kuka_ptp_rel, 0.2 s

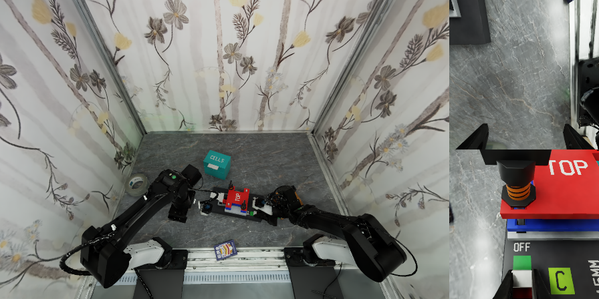R joints 26 70 15 3 -37 -39, 177 -106 48, 17 76 -63, 98 -21 0, 20. L joints -32 70 61 -81 1 69, 153 211 159, -1 2 -100, -98 21 1, 80. Camera -130 52 908, 63 -1 -78, -2 -100 0

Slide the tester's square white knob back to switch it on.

R: PTP_REL {A1 -0.83, A2 -0.31, A3 -0.03, A4 -0.80, A5 -0.49, A6 -0.84}
R: GRIP(0.0)
L: GRIP(79.6)
